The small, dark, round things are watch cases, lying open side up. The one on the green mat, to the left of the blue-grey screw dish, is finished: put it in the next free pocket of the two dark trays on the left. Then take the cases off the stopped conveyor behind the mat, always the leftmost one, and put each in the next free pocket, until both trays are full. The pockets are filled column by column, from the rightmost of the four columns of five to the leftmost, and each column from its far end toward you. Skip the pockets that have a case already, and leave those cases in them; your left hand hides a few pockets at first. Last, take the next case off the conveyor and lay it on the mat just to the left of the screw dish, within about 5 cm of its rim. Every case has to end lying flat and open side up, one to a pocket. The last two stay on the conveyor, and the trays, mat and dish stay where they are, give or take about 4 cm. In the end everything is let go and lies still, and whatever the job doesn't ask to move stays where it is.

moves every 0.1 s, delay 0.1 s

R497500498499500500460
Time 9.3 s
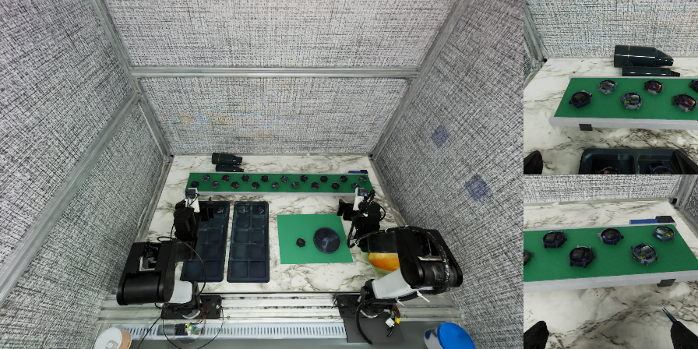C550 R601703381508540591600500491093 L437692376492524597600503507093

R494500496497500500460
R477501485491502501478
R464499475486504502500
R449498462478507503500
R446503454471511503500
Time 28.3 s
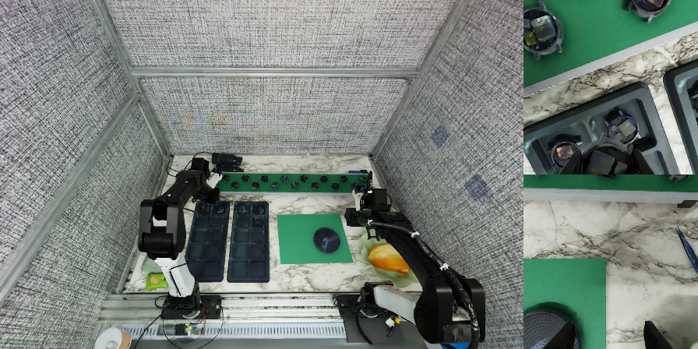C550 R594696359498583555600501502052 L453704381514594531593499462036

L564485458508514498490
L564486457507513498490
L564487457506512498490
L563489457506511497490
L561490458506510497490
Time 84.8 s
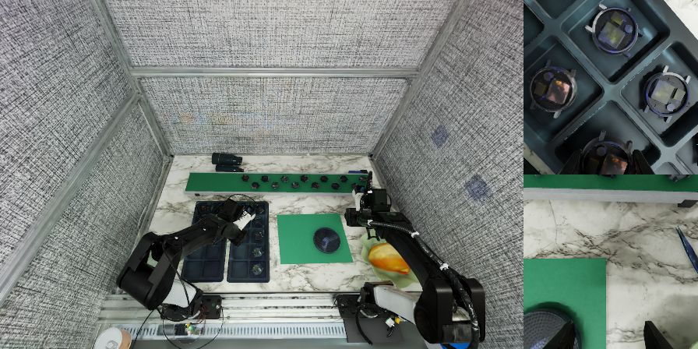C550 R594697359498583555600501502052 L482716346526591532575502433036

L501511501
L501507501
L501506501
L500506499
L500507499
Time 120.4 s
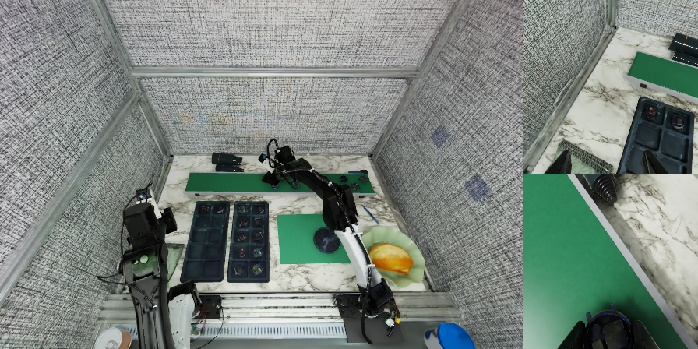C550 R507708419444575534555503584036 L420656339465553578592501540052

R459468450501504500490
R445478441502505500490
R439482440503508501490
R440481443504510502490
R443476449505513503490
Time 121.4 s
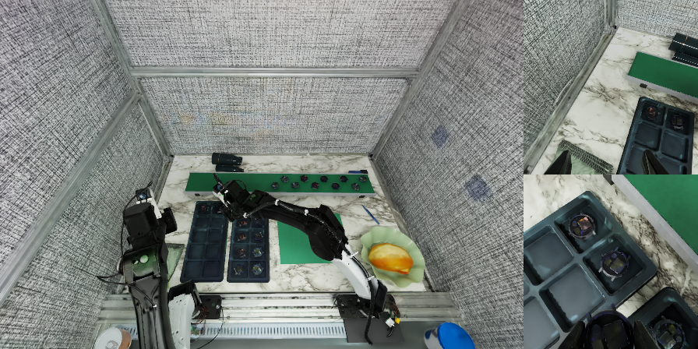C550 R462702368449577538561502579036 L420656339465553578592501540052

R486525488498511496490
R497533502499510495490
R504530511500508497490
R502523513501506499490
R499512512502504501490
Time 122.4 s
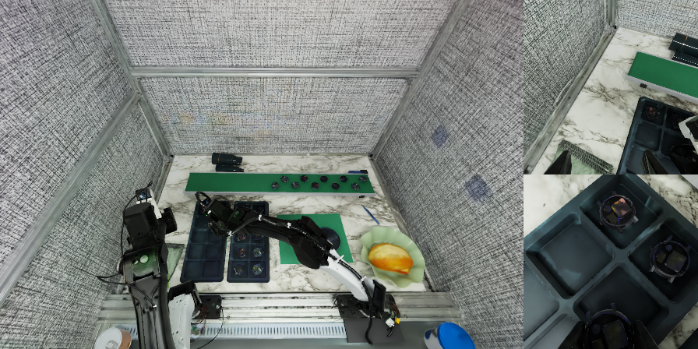C550 R454715361455580540567501574036 L420656339465553578592501540052

R500497510503502501490
R501497509502502501490
R501498508
R501498506
R500498504
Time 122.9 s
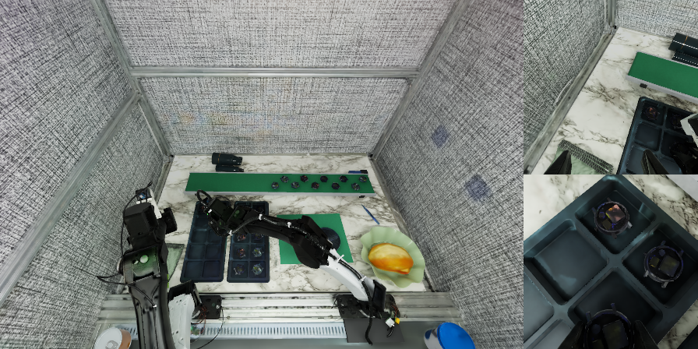C550 R454714363454579542568501573036 L420656339465553578592501540052

R499499501
hold
hold
R499500499
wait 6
R499500502
R498501505
R497505505
R498509504
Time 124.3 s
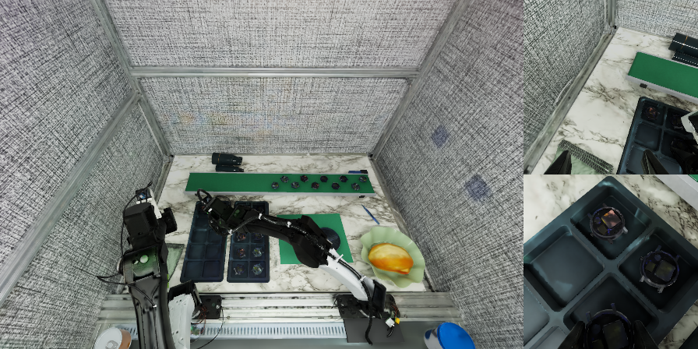C550 R453714364454578543569501573036 L420656339465553578592501540052

R500513503
R499513503
R499510503
R499507503
R499502503
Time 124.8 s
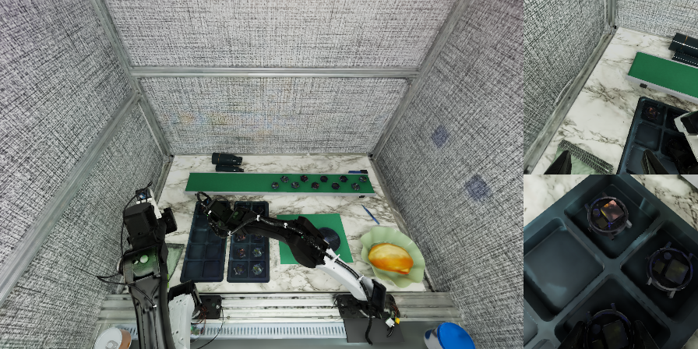C550 R453719364455578542569500573036 L420656339465553578592501540052

R500501503
R501500502
R501500502
R501500502
R501500502
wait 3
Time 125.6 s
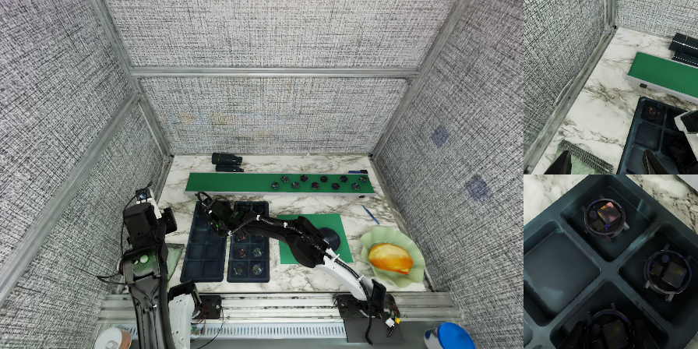C550 R453720365455578543569500572036 L420656339465553578592501540052

hold
hold
hold
R500500499500500500514
R500500499500500500508
hold
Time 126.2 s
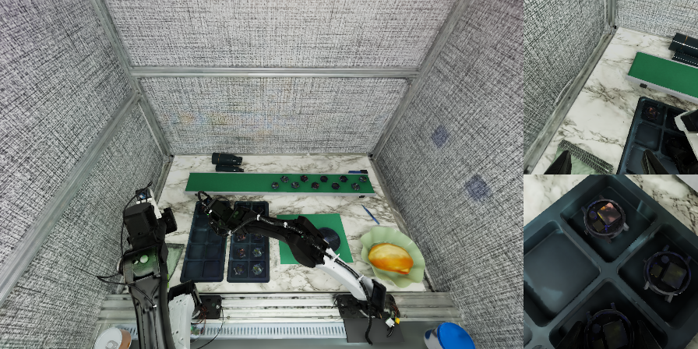C550 R453719365454578543569501573046 L420656339465553578592501540052

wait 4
R501497498
R502493498
R505481497
R508469496
R511457495
R514445494
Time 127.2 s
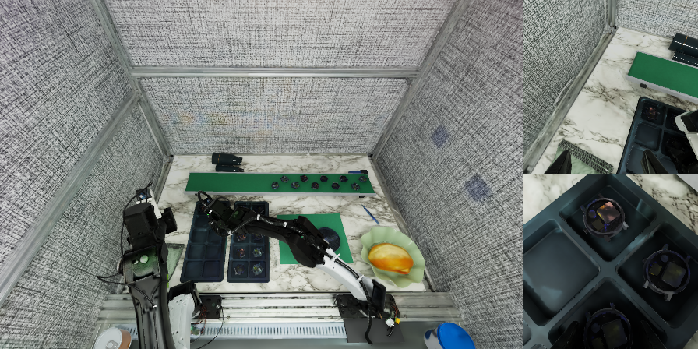C550 R453719365455579542569500573044 L420656339465553578592501540052

R524442503500505501509
R533446511500508501509
R553461527499515500505
R570476541498521498500
R582485550498526497500
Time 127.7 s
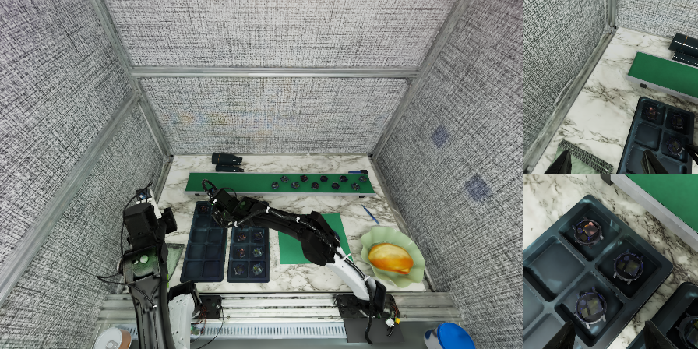C550 R462705369457579544573502568052 L420656339465553578592501540052

R584484554499528498500
R583481551500528499500
R581477548500527499500
R580476547500527499500
R581478546500527499500
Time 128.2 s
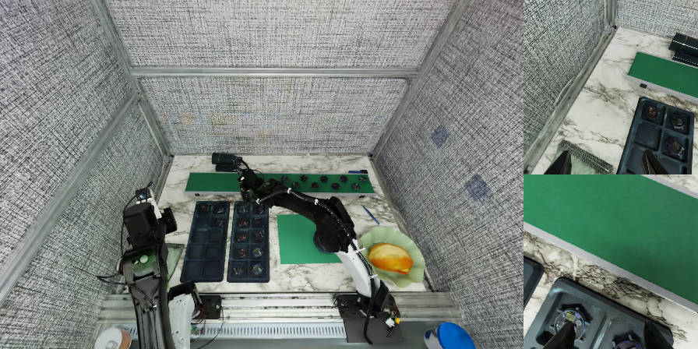C550 R495704393478581554593501537052 L420656339465553578592501540052

R574482540499525499500
R566481535500523499500
R544487525501516500500
R527498516501511499500
R512511506500506498500
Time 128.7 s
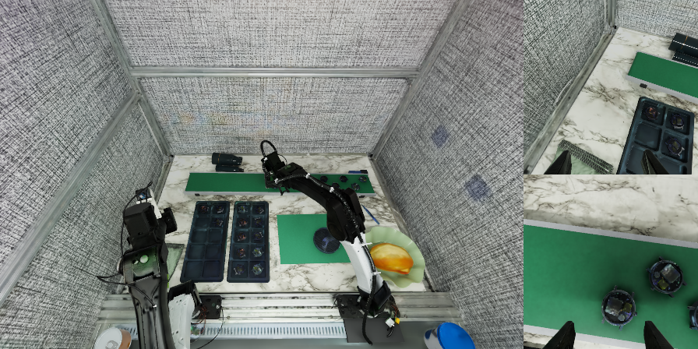C550 R519702409492582557599502512052 L420656339465553578592501540052

R504519502499504498500
R503519502499503498500
R503516501500503498500
R504509500500502498500
R504505500
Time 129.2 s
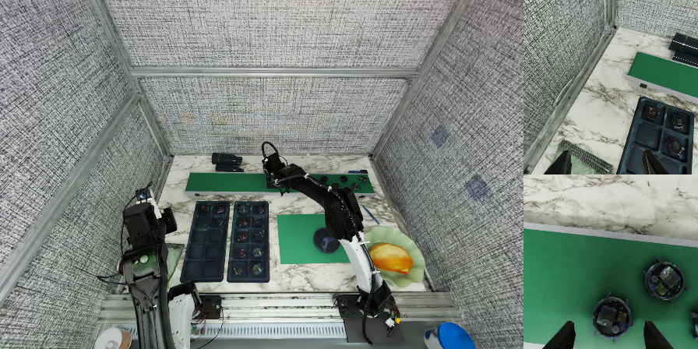C550 R518706410492582557599502511052 L420656339465553578592501540052

R505505499500502498500
R505505499500502498500
R505506498500502498500
R505505498499502498500
R504503498
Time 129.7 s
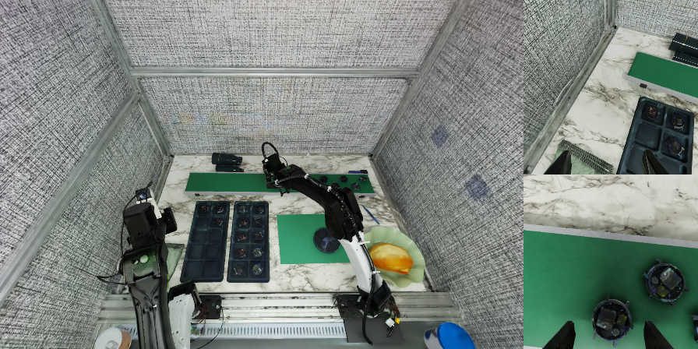C550 R519707410493582557599501510052 L420656339465553578592501540052

R503500499
R502501499
R501501499
hold
hold
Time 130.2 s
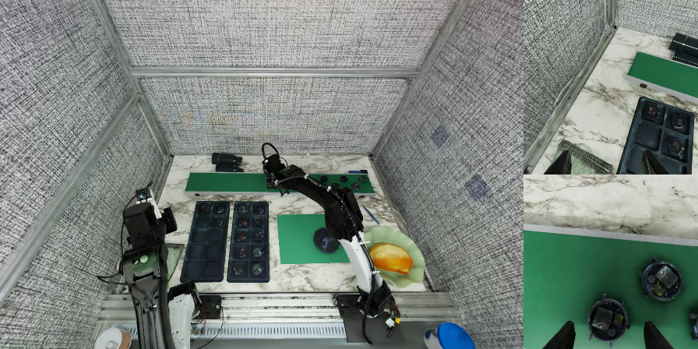C550 R519707410494582557600501509052 L420656339465553578592501540052

hold
hold
hold
hold
R499498501
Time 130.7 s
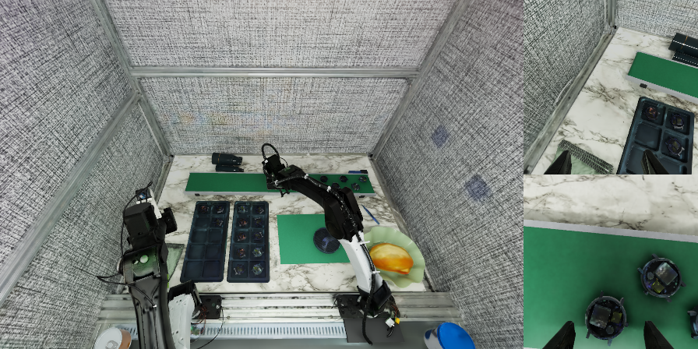C550 R520708409495583556600500509052 L420656339465553578592501540052

R499497501
R499497501
R499502502
R498506503
R498512504
R497517505
R497515506
R497513505
R497508504
